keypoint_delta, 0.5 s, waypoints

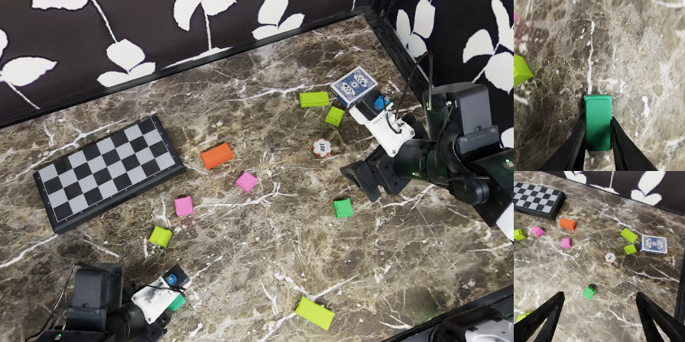R 174 576 273, -46 76 46, 71 1 70, 93. L -179 737 40, 31 91 27, 65 0 -76, 30. Camera 759, -1 92 39, 100 1 0

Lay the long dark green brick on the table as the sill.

R500500500 L520449508494499504510500489
